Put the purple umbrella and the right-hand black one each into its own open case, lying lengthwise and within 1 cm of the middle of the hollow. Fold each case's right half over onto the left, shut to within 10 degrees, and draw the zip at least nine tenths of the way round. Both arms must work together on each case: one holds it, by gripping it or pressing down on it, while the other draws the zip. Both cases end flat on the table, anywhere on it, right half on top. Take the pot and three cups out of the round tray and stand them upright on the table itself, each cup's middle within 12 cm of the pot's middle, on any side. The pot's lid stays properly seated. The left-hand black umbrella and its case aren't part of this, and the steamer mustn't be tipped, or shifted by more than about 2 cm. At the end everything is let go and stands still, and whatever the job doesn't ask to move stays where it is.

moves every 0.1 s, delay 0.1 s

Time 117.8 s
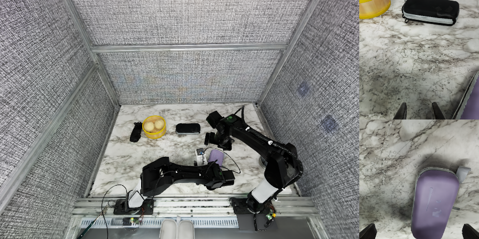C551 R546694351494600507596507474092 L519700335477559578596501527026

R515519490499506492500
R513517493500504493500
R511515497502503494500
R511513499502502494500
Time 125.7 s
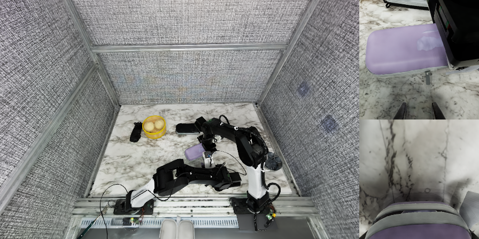C551 R536722364499600498542499409082 L531712337478559578596500527026

R499500502 L505512501
L505512501
L505512501
L505512501
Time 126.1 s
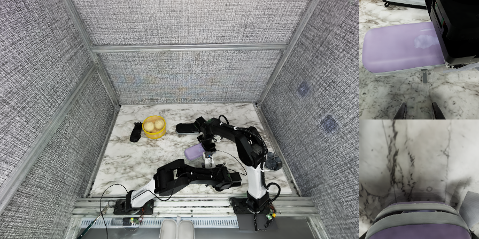C551 R535722364499600499541499409082 L531712337478559578596500527026

L503510500
L501506500
hold
hold
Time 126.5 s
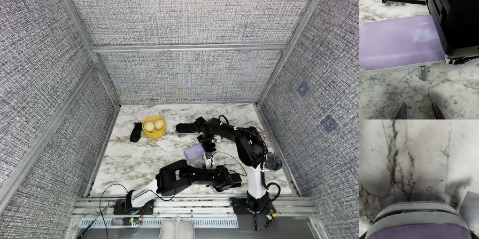C551 R535722364499600499541499409082 L532715337477559577596502527026

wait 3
L500503508500498500500
L500507515500496500500
L500507514500496500500
L496509516500496501500
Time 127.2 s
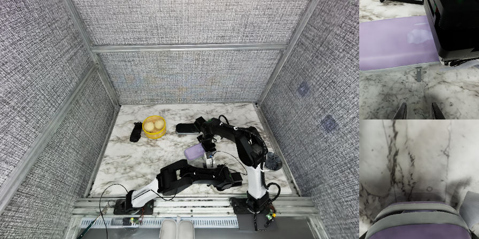C551 R535722364499600499541499409082 L533716340476559577596500529026

L495509514500497501500
L497507511
L497507511
L497506510
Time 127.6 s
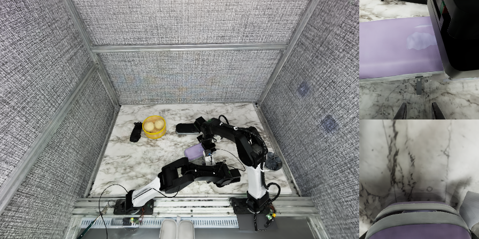C551 R535722364500600499542499409082 L532718343474559576595501531026

L496506509
L494508509
L493509509
L493509509
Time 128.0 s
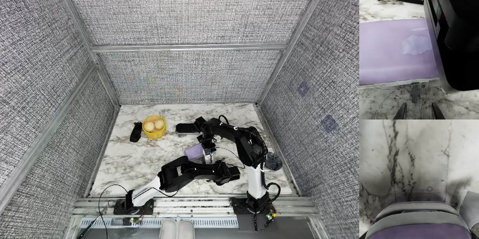C551 R535722365500600499542499409082 L532719345475559576595499532026

L493508507
L494507505
L494506503
L495504502
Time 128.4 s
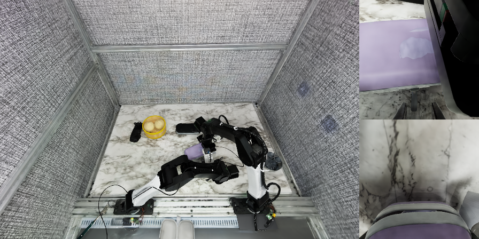C551 R535722365499600499542499409082 L532720347475559576595499531026

L494504502
L494504502500499503491
L494504501500499502491
L495503501500499502485
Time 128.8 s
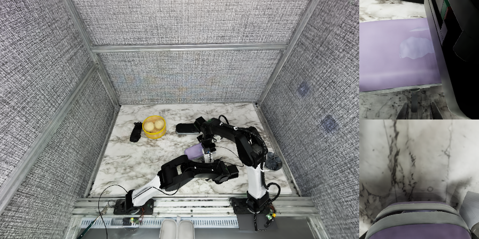C551 R535722365499600499542499409082 L531721347474559576595500532018

L496501500500500501487
L498499500500500501491
hold
hold
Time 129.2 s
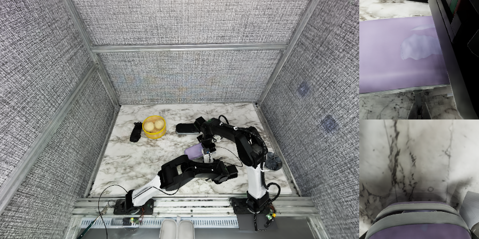C551 R535722365499600499542500409082 L531722347474559576595501532004

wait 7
R501494499500498500490 L493494494500505500498
R500488499500497500490 L487489488500510500498
R501488498500496500490 L483489482500514500498
R502489496500495500490 L487489480499515499498
R508490497500494499490 L490490481499516497498
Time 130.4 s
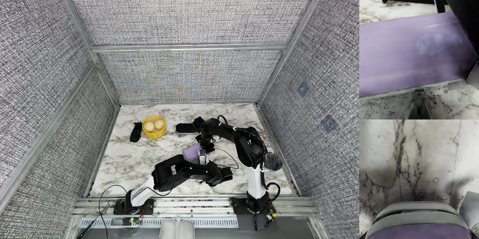C551 R532722364497600500544501410082 L523721344479558578597504523003

R510490497500494498490 L492491480499517497498
R510490497500494498490 L493491479499519497498
R511490496500494498490 L496491481499520496498
R511490497500492498490 L502491484499521496498
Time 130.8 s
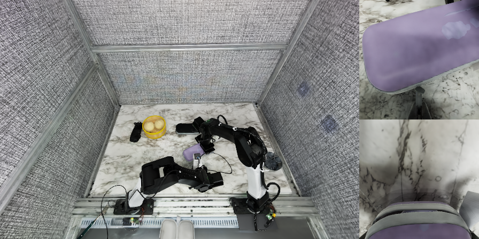C551 R532722364497600500548501413082 L515721338491559580600505508003

R512490498500491498490 L508491487500521496498
R512490499500490498490 L512491490500522496498
R512490499500489498490 L512491491500523496498
R511490499500489498490 L511491492500524495498
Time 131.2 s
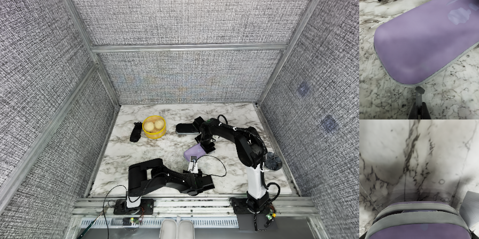C551 R533722364497600500556501417082 L512721334505560580599505491003

R512490500500489498490 L511491493499525495498
R512490500500489498490 L513490495499527495498
R512490501501489499490 L512491497500528495498
R512490502501488499490 L513491500500530495498
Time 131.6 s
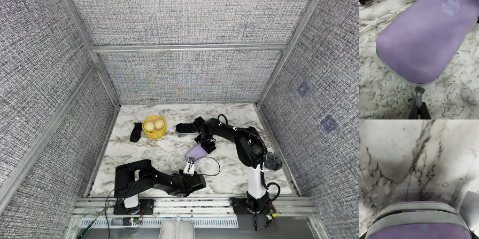C551 R534722364498600499564501423082 L509720333521561576595505470003

R511490502501486499490 L513492500500532495498
R511490502501486499490 L515491500499532495498
R509490501500486499490 L515492499499532495498
R509490500500487499490 L515492497499531495498
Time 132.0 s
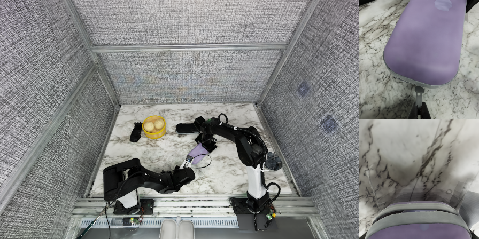C551 R535722365498600500572501431082 L507720335539562568585504448003

R507490500500487499490 L515492496500530495498
R506490499500488499490 L513492495500529495498
R504490499500488499490 L512491495500529495498
R504490498499489500490 L509490497501528495498
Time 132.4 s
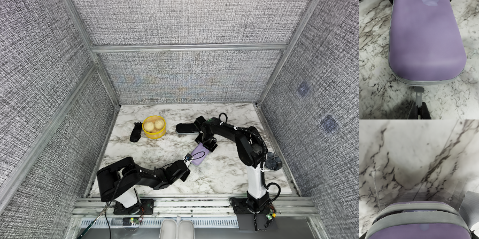C551 R535722366499600500579501439082 L507721337553564556571503430003

R503489498499489500490 L509490498501527494498
R502489498499488500490 L509490499501527494498
R502489498499488500490 L509490499501527494498
R502489498499487500490 L511490501501527494498
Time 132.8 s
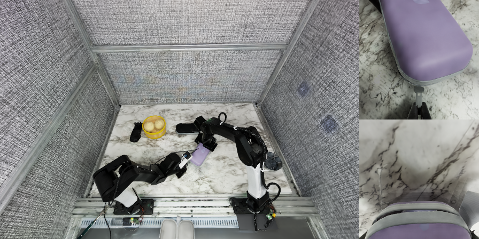C551 R535722367498600501584502445082 L505721339563564543555502416003

R503490497499487500490 L512490504500527494498
R503490497498485500490 L514490508500528494498
R503490497498485500490 L516490509500530494498
R502490496498485500490 L520490510500529494498
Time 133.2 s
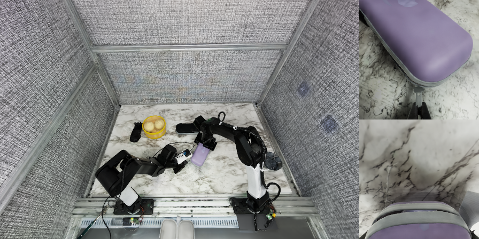C551 R534722367499600501589502454082 L506721343572565527534501406003

R502490494498486500490 L522490510499528494498
R502491493498487500490 L523491509499525494498
R502492492498489500490 L521493508499521494498
R502493492498491501490 L518494505499517493498
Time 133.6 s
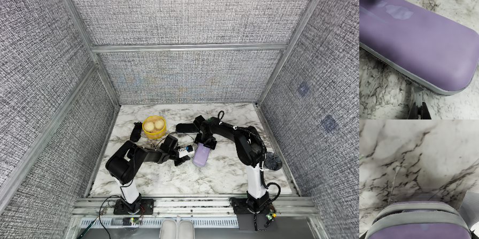C551 R535722368500600502593501464082 L511721349576565510513500401003

R502495492498493501490 L516495503499514494498
R502496492497494501490 L515495502499511494498
R501497491497494502490 L514497502499510494498
R501498491497495502490 L514498501499510494498
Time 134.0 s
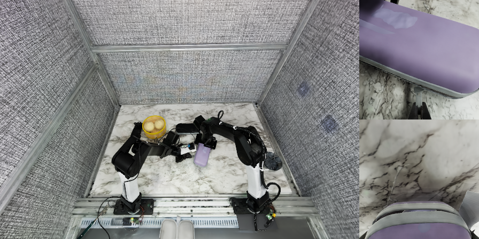C551 R535722368500600502595500468082 L513721352577564503504499400003

R500499490497495502490 L514498502499509494498
R500500489497495502490 L514499501499509495498
R500500489497495502490 L513499499499508495498
R500499490497496502490 L511499498499506495498
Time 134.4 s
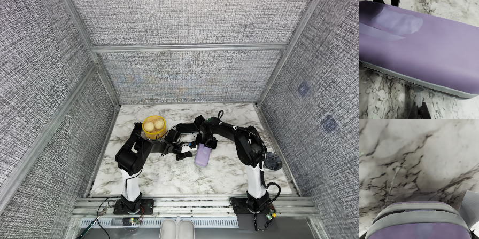C551 R536722368501600502595500469082 L514722354577564498499499400003

R501499490497496502490 L510499497499505495498
R501499490497496502490 L509499496499504495498
R501499490497496502490 L509499496499504495498
R500498490497496502490 L509498496500504495498
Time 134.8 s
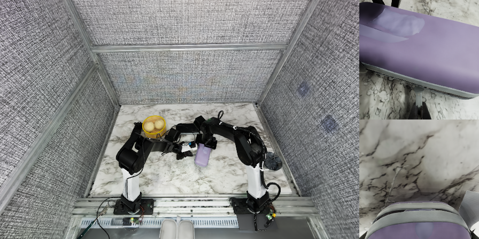C551 R536723368500600502595500470082 L514722354577563497498498400003

R500498491497497502490 L509498497500503495498
R499498493497498502490 L507499498500502497498
R499498494497499501490 L505499500
R498498495497501501490 L503499501
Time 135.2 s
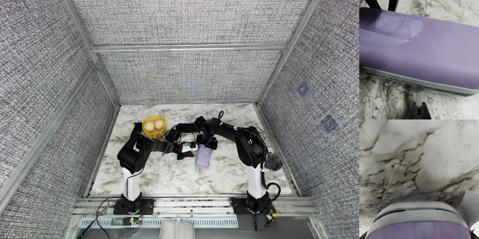C551 R537722367501600502596500474082 L516722353579560495495497400003

R498498495498502502490 L502499501
R498498496498502502490 L502499501
R498498496498502502490 L501499501
R497498497498502502490 L501499502
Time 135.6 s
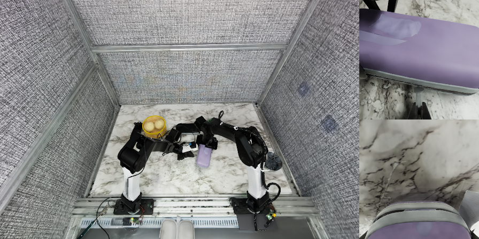C551 R537722367501600502597500474082 L516721353580560494495497400003

R497499497498502502490
R497499497 L500499502
R497499498
R497499498
R497499498 L500499502
R497499498
R497499499
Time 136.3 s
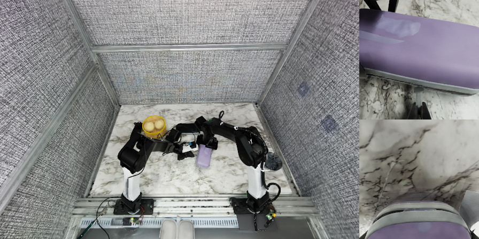C551 R537722366501600501596499473082 L516721353580560494495497400003

R497499499
R497499499
R497499499
R497499500
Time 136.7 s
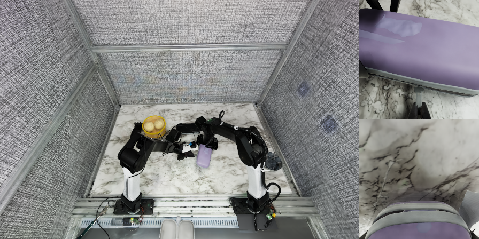C551 R537722366500600500596500472082 L516721353580560494495497400003

R497499500
R497499501
R497499501
R497499502
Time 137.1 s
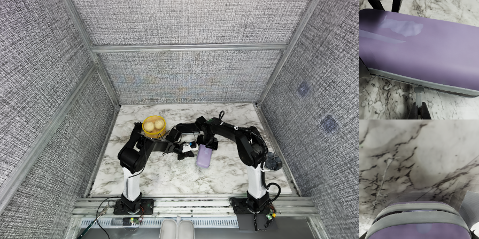C551 R537722365500600499596500472082 L517721353580560494495497400003

R497499502
R497499502
R497499502
R498499503
R499499503 L499500500500500500520
R501499504 L499500500500500500520
R502500505502499499514 L499500499500500499514
R511501509505500495512 L500498498
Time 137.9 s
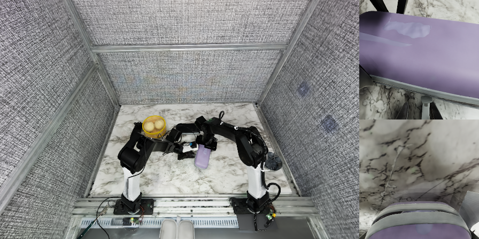C551 R533722363492600494596506472083 L516722353579562496496499400022

R515502511506500492509 L500497498
R518503512507500490500 L501496499500501497500
R520503513508500489500 L501496499500501497500
R520503513508500489500 L502496499500502497500
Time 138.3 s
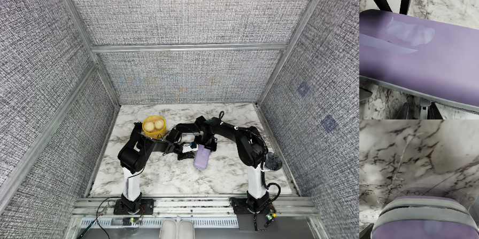C551 R532721363490599493596508472092 L516722353579562496496498400022

R520488516508500489500 L499495499
R521474519507500490500 L495493499
R520460521507500490500 L493492500
R520454519506499491500 L490491501
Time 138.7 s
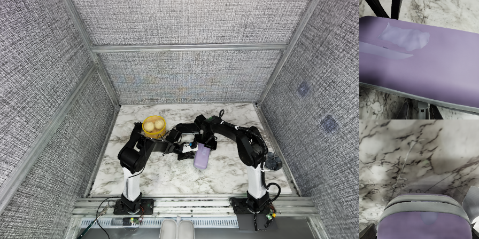C551 R531716366490599496596508472092 L516722353580560494494498400022

R531460506507499489500 L491492500
R540466493508499487500 L494492500
R549476481511499485500 L496492500
R553484476514499485500 L497493500
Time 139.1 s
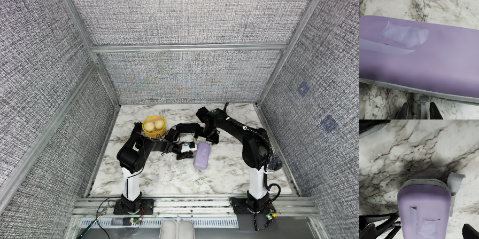C551 R535702365490600502596510472092 L515721353580560494494498400022

R545494485512500486500 L497493500
R539495489515500486500 L497493500
R535496490519500486500 L497493500
R534498489517500486500 L498496500
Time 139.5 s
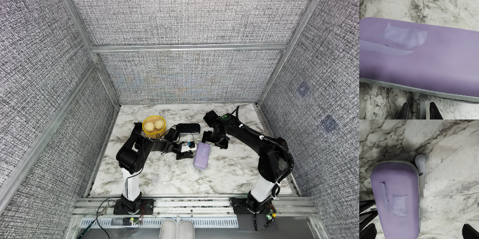C551 R545699355496599510596507473092 L514720353580560494494499400022

R521496484520500487500
R508497484523502487500
R505502482522503487500
R501502483523505487500
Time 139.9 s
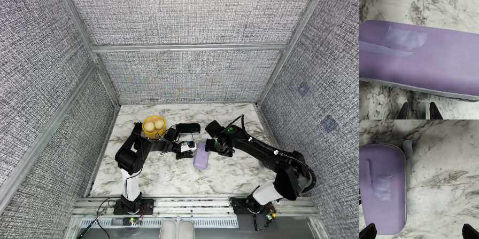C551 R545698343500597523598505480092 L514719353580560494494498400022

R499501487525508488500
R497501487525508488500
R492503489526509489500
R490505494527510490500
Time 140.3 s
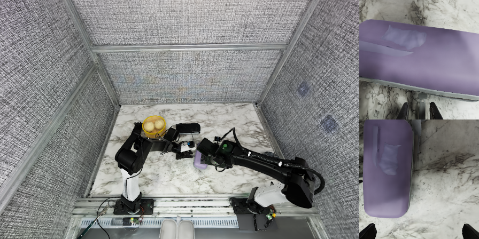C551 R539699332504593536598503482092 L514719353580560494494498400022

R489508497527510491500
R497508505523509491500
R499507512521509492500
R498506516520507494500
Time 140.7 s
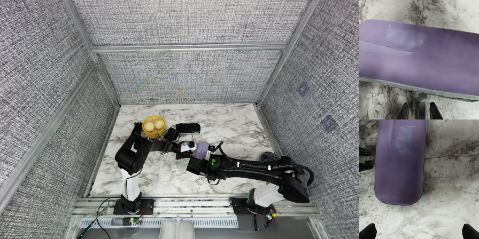C551 R532703326509588547598502478092 L514719353580560494494498400022

R496506516519505493500
R494504515518503494500
R495501516517503495500
R495498517517503496500
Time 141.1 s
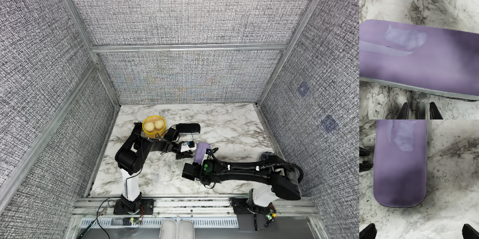C551 R530707325513585551597500475092 L514719353580560494494498400022

R495497517516502496500
R495496516516501496500
R496496516516501495500
R496496515516501495500
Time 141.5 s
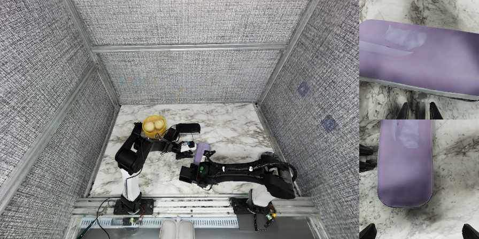C551 R527709325514583554597500474092 L514719353580560494494498400022

R498495516515501496500
R501494516514501496500
R503492517513500496500
R504492517513500495500
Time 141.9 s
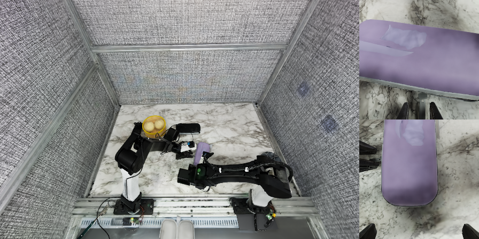C551 R526710325514582555596501473092 L514719353580560494494498400022

R504492516512500495500
R504493516512500495500
R504493515512500495500
R503492513510500496500
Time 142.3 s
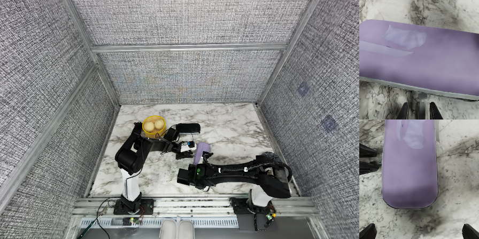C551 R526710326516580558596500473092 L514719353580560494494498400022

R502492511509500498500
R501493508507500499500
R501495506505500499500
R501497503
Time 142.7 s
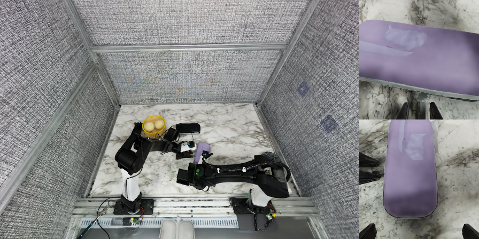C551 R527708329517575564596500473092 L514719353580560494494498400022

hold
hold
hold
hold
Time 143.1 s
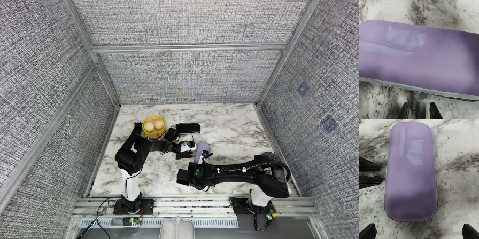C551 R527708329518574565596500473092 L514719353580560494494499400022

R494510501499498500500
R489518503499497500500
R490522506499497500500
R495520509499497500500
R501517511
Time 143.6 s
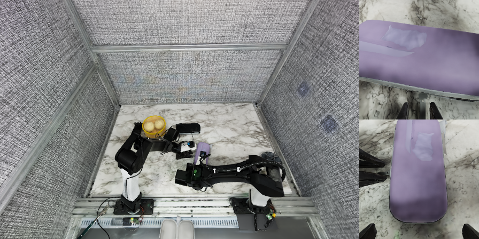C551 R523712330515574565597502476092 L514719353580560494494499400022

R505517512
R506517513
R506518512498499498500
R506517511498499498500
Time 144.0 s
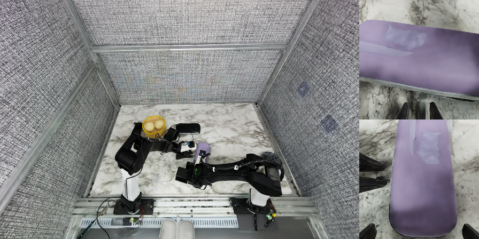C551 R524715334515574566597503475092 L514719353580560494494499400022

R506516509498498498500
R506515507498498498500
R505512504498498498500
R505512505
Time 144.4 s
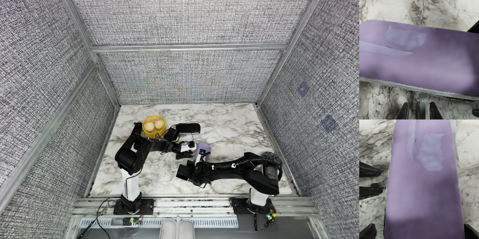C551 R524718337515574566597502476092 L514719353580560494494499400022

R505512505
R506513506
R506513505
R506511503
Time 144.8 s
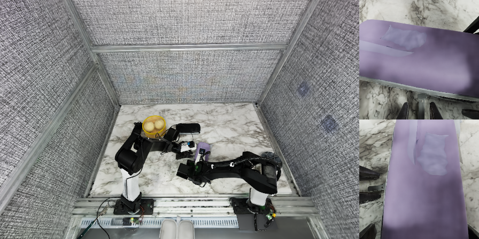C551 R525720339515574566597502476092 L514719353580560494494499400022

R505509501
R505508500
R506508500
R506508500498500498491
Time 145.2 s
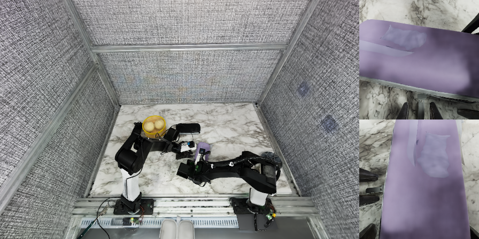C551 R525720339515574566597502477092 L514719353580560494494499400022

R506508499498500498491
R504506499498500499482
R502504499498499500482
R502503499498499500482
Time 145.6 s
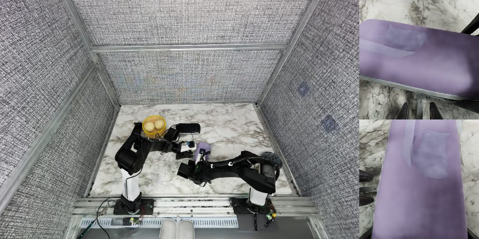C551 R525721339515574566597501477082 L514719353580560494494498400022

R502502499498500500491
R502502498498500500491
R502502498498500500491
R501502498
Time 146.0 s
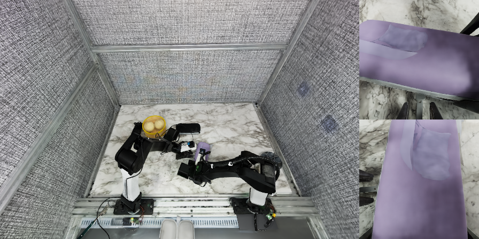C551 R526721339515574566597501477082 L514719353580560494494498400022

R501502498
R501502498
R501502498
R501502498
R501501498
R501501499
R501501499
R501501499
R501501499
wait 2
L499502500
L499504500
L498506500
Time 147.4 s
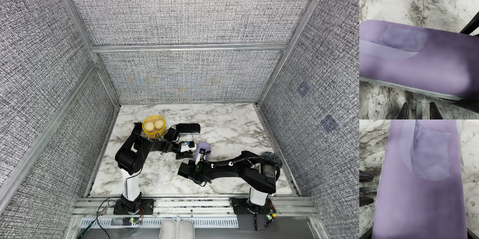C551 R526721340515574566597501477082 L514720353580560494494498400022

L498507500
L498504500
hold
hold
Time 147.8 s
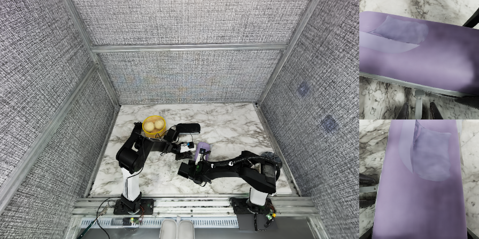C551 R526721340515574565597501477082 L513722353580560494495497400022

hold
L500499500501500500491
L500499500501500500491
L500499500500500500487
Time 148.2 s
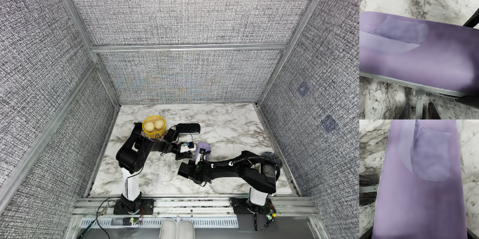C551 R526721340515574565597501477082 L513722352580560494495498400014

L500498500500500500489
L501498500501500500493
hold
hold
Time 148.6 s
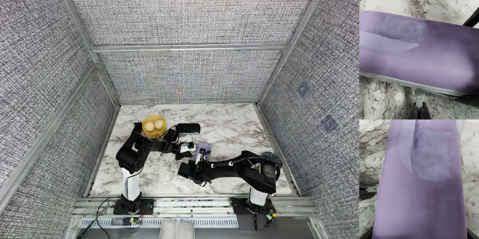C551 R526721340515574565597501477082 L513722352580560494495498400004

hold
R502494502500493500490 L499493509500499500498
R503487505501486500490 L499487517500497500498
R504488507501480500490 L496487524500495500498
R503490509502477500490 L493488532502493500498
R502492510503476499490 L490490539503492499498
